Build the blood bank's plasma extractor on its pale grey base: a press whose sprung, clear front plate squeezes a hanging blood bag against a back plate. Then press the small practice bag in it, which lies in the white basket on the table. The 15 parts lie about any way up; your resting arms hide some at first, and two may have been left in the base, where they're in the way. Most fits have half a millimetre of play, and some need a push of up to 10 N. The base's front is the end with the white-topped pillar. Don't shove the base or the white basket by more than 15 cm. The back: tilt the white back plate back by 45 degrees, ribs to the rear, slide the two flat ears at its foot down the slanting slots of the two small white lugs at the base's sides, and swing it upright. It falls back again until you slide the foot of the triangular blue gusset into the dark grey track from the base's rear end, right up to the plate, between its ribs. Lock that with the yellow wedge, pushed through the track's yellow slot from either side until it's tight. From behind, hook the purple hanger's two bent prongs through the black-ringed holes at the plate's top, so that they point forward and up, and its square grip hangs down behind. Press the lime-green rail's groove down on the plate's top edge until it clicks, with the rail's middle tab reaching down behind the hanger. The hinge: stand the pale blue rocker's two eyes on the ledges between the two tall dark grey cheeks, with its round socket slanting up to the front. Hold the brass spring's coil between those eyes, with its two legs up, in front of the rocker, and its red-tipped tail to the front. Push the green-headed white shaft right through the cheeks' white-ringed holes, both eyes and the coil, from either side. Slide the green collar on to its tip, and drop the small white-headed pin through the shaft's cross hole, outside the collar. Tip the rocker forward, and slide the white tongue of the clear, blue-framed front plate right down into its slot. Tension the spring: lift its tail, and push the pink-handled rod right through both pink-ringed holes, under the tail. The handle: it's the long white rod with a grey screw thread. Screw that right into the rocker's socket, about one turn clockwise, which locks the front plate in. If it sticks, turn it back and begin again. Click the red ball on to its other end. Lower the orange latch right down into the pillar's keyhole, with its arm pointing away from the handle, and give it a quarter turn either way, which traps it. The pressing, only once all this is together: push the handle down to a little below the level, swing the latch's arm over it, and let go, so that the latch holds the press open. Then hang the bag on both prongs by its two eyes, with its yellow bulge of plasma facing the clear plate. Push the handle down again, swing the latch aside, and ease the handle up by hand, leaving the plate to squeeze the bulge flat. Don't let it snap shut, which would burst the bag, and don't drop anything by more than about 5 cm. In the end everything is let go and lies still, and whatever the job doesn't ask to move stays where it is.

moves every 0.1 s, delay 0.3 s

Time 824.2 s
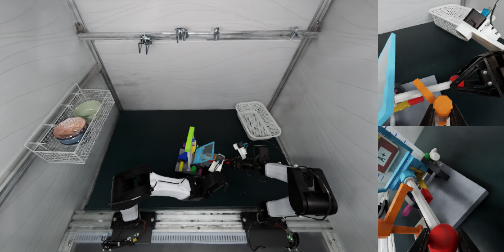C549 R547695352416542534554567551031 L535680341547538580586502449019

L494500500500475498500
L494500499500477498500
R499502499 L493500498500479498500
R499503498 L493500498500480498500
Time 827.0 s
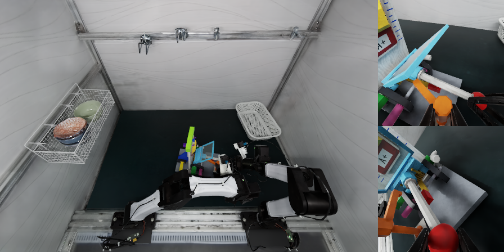C549 R547695353416541535554566552031 L535680342483538591598497520019

R498503496497499500500 L501500500500500499509
R498503496497499500500 L505500501
R498503496497499500500 L505501500
R499503496497499500500 L506501500
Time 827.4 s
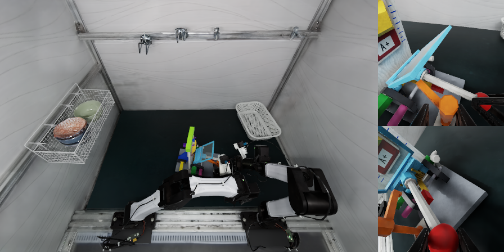C549 R547695353416541535554566552031 L533680342481537591598499521033

R499503496497499500500 L507497495
R498503496497499500500 L508494490
R498503496497499500500 L508492484
R499503496497499500500 L507493480
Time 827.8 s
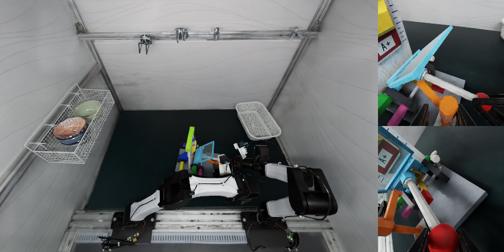C549 R547695353416541535554566552031 L533680342481537591598498521033

R499503497497499500500 L504490479499507501500
R498503496497499500500 L500486479499512503500
R498503496497499500500 L498480479499516502500
R499503497497499500500 L503466480500519497500
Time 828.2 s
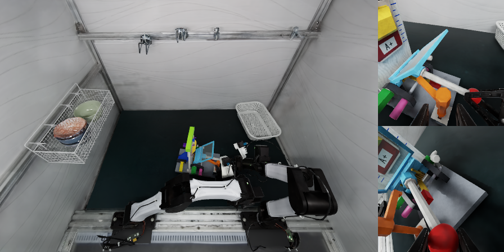C549 R547695353416541535554566552031 L535677337483537591598497520033

R499503496497499500500 L501460482501521494500
R498503496497499500500 L495463484502523493500
R498503496497499500500 L492467485502523494500
R498503496497499500500 L493467486502524493500
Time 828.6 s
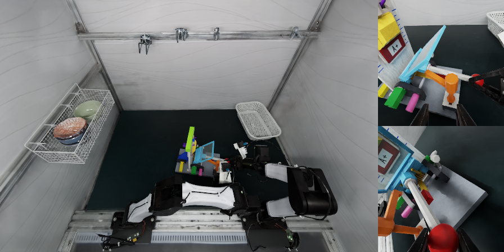C549 R547695353416541535554566552031 L532674330493537593600505505033

R499503497497499500500 L497466485502524492500
R498503496497499500500 L496468483502525492500
R498503496497499500500 L505475487500519492500
R499503497497499500500 L512482491500513493500
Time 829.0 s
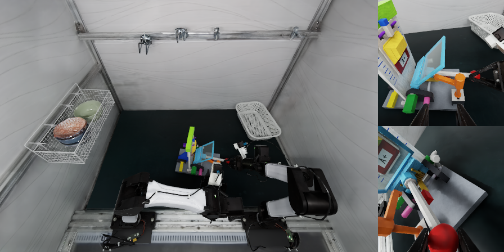C549 R547695353416541535554566552031 L523666326513536592598507484033

R499503497497499500500 L517488495499508493500
R498503496497499500500 L513495495498506495500
R499503496497499500500 L511496495498505495500
R498503496497499500500 L510496496498505494500
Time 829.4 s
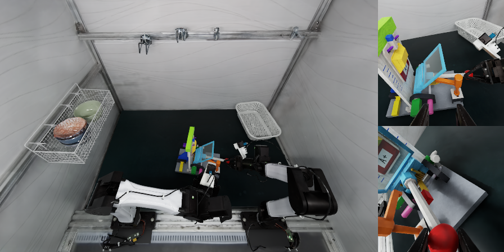C549 R547695353416541535554566552031 L519660324526534590595505470033

R499503496497499500500 L508496497498504494500
R499503497497499500500 L506494498499502494500
R498503496497499500500 L504492499499501494500
R498503496497499500500 L503493499500500495500
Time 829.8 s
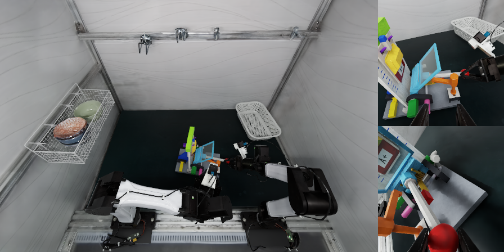C549 R547695353416541535554566552031 L521661323529535589594506467033

R499503496497499500500 L501496500
R499503497497499500500
R498503496497499500500
R498503496497499500500
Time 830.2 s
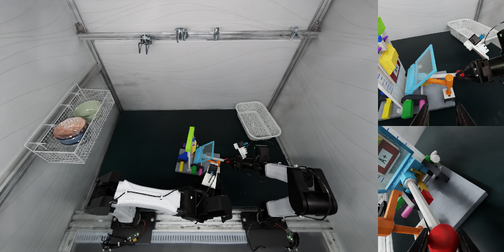C549 R547695353416541535554566552031 L523659322533534588594501465033

R499503496497499500500
R499503496497499500500
R498496496496499495500
R497488496495500490500
R496482497495500485500
R495480497495500482500
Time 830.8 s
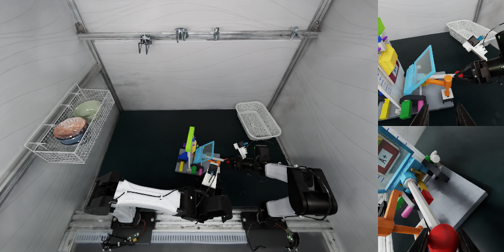C549 R547695353416541535554566552031 L523659322533534588594500465033

R494481497493500481500
R493481496493500481500
R492483496494499481500
R491484497494500482500
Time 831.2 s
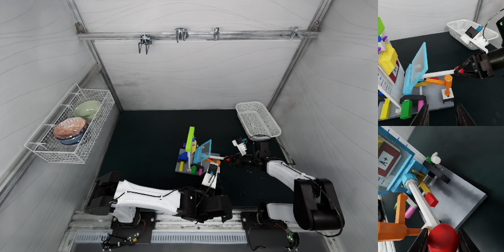C549 R547688353422553535563559550031 L523659322533534588594500465033

R492488496494500484500
R494492496495500487500
R495496496495500490500
R496499496495501492500
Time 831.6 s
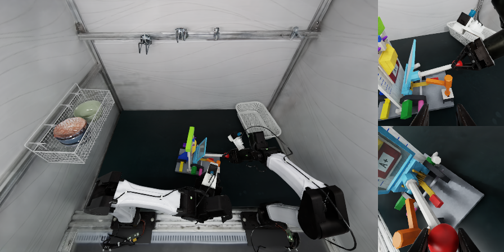C549 R545681353432566532572550549031 L523659322533534588594500465033

R497500496494501493500
R497501496494501493500
R497501496494501493500
R497501496495501494500
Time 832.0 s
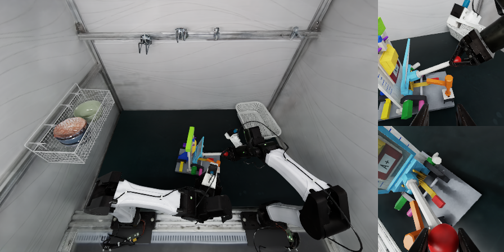C549 R543677354440574532577541549031 L523659322533534588594501465033

R498502496495501494500
R498502496495500494500
R498502496495500494500
R498503496495500494500
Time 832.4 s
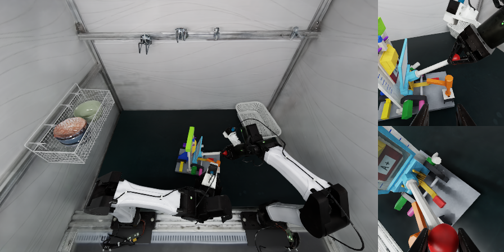C549 R542675354444577531579538548031 L523659322533534588594501465033

R498503496495501495500
R498503496495501495500
R498503496495501494500
R498502496495501494500
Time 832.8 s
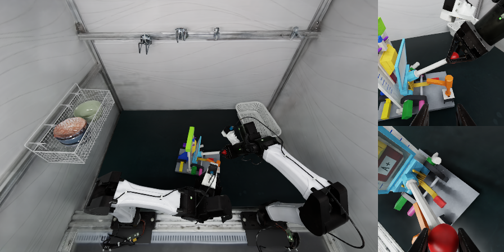C549 R541673354448580531581534548031 L523659322533534588594501465033

R498502496495500494500
R498503496495500495500
R498503496495501495500
R498503496495501494500
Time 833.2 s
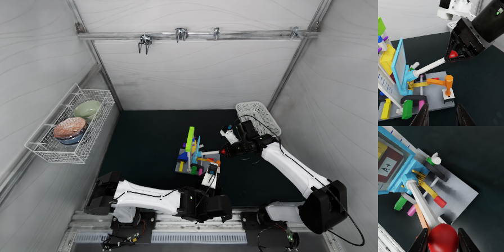C549 R540672354451582530582531548031 L523659322533534588594501465033

R498503496495501494500
R498503496495501494500
R498503496495501494500
R498503496495500494500
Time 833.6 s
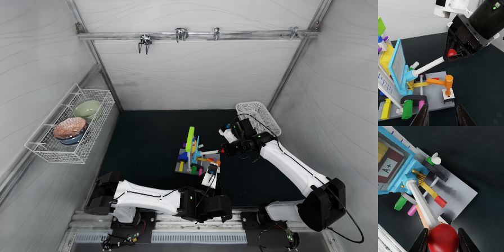C549 R539671354454584530583528548031 L523659322533534588594501465033

R498503496495500494500
R498503496495500495500
R498502496495501495500
R497502496495501495500
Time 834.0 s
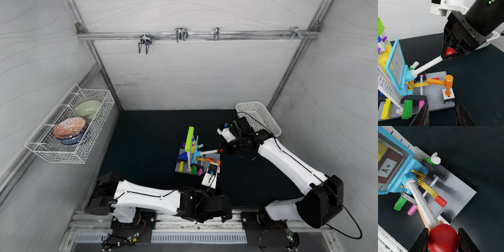C549 R538670355458586529585525547031 L523659322533534588594501465033

R497501496495500494500
R497501497496500494500
R497501496496500495500
R497502496496501495500
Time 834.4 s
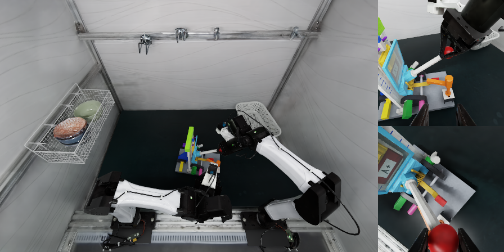C549 R537669355462588528586523547031 L523659322533534588594501465033

R497502497496501495500
R497501497496500495500
R498502497496500496500
R499503496496500497500
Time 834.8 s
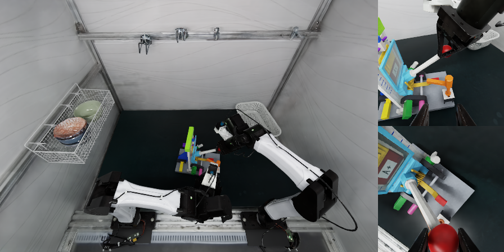C549 R536668355465590528586519546031 L523659322533534588594501465033

R500504496496500498500
R500504496496500498500
R500504496496500498500
R500504496497500498500
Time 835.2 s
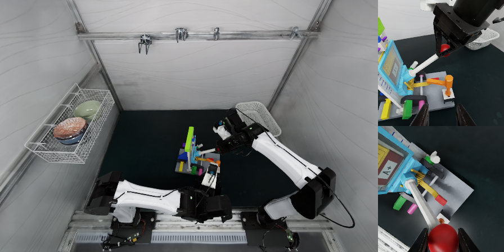C549 R535667355467591527587517546031 L523659322533534588594501465033

R500504496497500498500
R500504497
R500504497
R500504497
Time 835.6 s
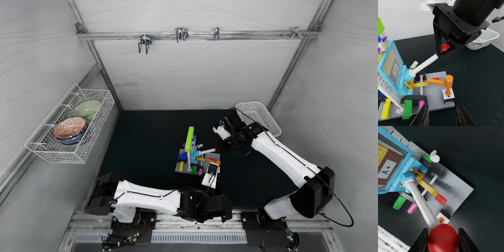C549 R535667355468591526587517546031 L523659322533534588594501465033

R500504497
R499503497
R499503497
R498503497498500498500
R498502497498500498500
R498502497497500498500
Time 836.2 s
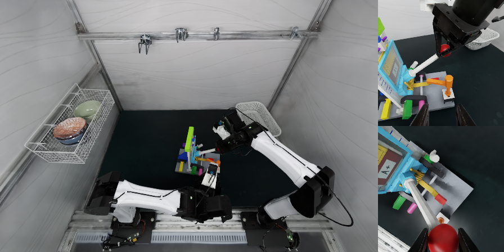C549 R535667355469591526587517546031 L523659322533534588594501465033

R498502497497500498500
R498502497
R498502497
R498502497
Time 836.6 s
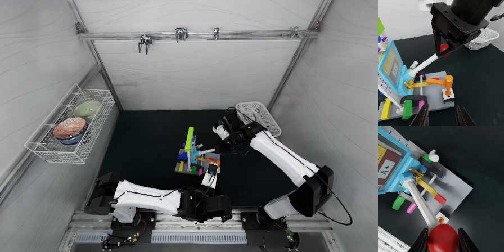C549 R535667355471592526588516545031 L523659322533534588594501465033

R498502497
R498502497
R498502497
R498502497
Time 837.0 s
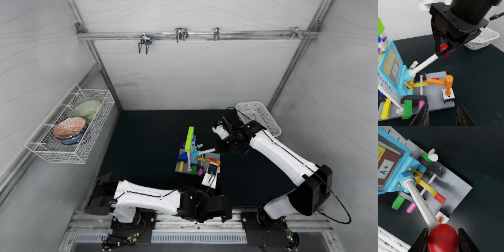C549 R535667355472592525588515545031 L523659322533534588594501465033

R498502497
R497502497
R496501497498499499500
R496500498498499498500
R495500498498499498500
R495500498
R495500498
R496500498
R496500498
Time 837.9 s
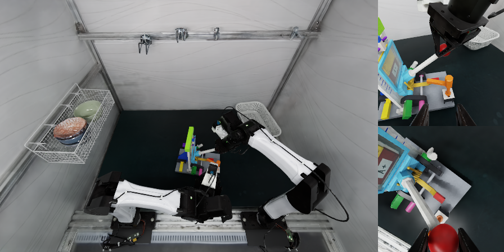C549 R535667355474594524589513544031 L523659322533534588594501465033

R496500498
R496500498
R496500498
R496500498
R498500499500499500514
R500500500
hold
R504496502501501501491
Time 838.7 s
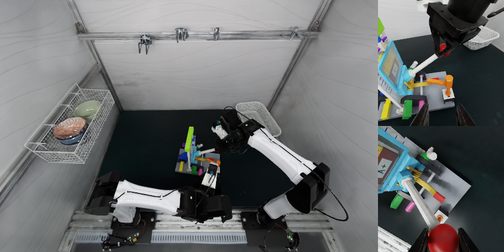C549 R535667355475594524589512544033 L523659322533534588594501465033

R505495502
R505495502502501501504
R503494501502501501514
R503494501502501501511
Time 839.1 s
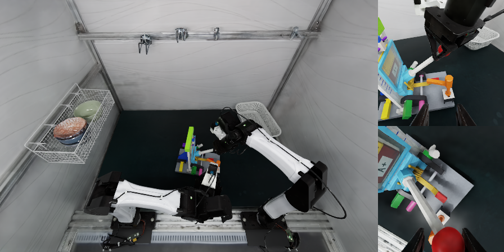C549 R534668354475594523588512545038 L523659322533534588594501465033

R503494501502501501506
R503494501
R505485498
R507477495
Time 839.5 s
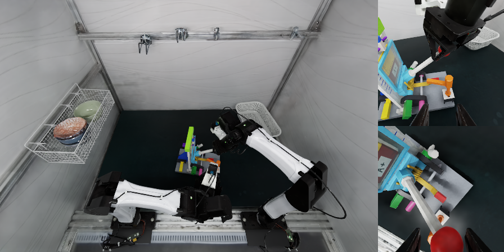C549 R534668354475594522588512545049 L523659322533534588594501465033

R509470494
R510467494
R515471492
R520476490
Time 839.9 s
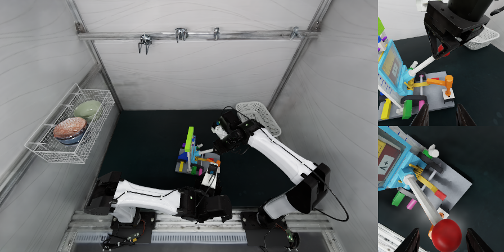C549 R535665353475594523588513545051 L523659322533534588594501465033

R523479489
R523478489
R522478489
R522478489
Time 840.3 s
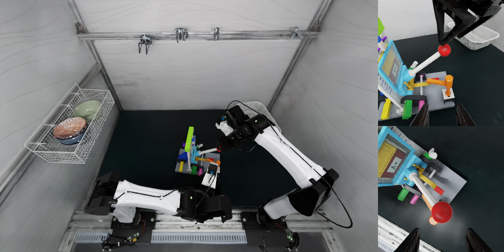C549 R538657352474593525589513544051 L523659322533534588594501465033

R515485491
R508491494
R503497496
R501498498
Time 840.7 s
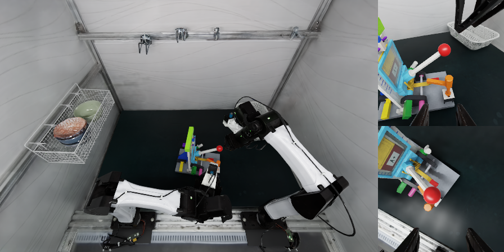C549 R546649350474593525589513543051 L523659322533534588594501465033

R501497500
R501497500
R501497501
hold
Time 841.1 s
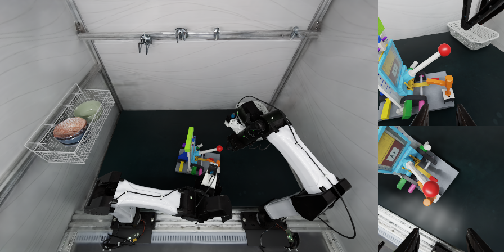C549 R547649348475594524589513544051 L523659322533534588594501465033

hold
hold
hold
hold
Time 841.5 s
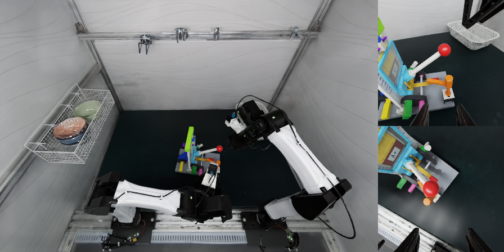C549 R547648348474594524589513545051 L523659322533534588594501465033

hold
hold
hold
hold
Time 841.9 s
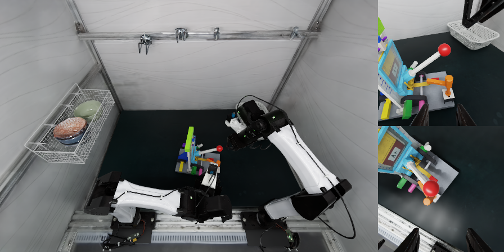C549 R547648348474594524588513545051 L523659322533534588594501465033

hold
hold
hold
hold
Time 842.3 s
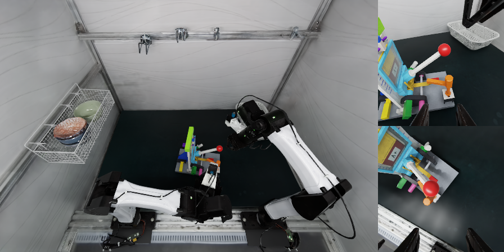C549 R547648348474594524588513545051 L523659322533534588594501465033

hold
hold
hold
hold
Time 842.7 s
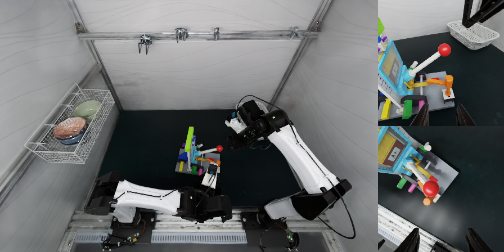C549 R547648348474594524588513545051 L523659322533534588594501465033

done
